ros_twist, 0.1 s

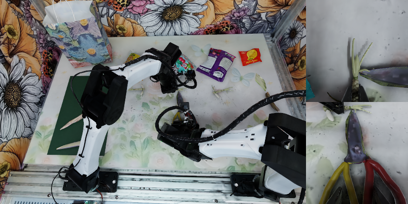R 235 -45 14, 73 -1 -68, 1 -100 4, 40. L 389 -6 14, 4 -29 -96, -99 -15 0, 10. Camera -20 30 702, 45 7 -89, 3 -100 -6

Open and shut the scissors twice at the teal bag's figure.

right_twist: {linear: {x: 0.012, y: 0.002, z: 0.013}, angular: {x: 0.00, y: 0.00, z: 0.00}}
right_gripper: {position: 0.040}
left_twist: {linear: {x: 0.002, y: -0.001, z: 0.004}, angular: {x: 0.00, y: 0.00, z: 0.00}}
left_gripper: {position: 0.008}
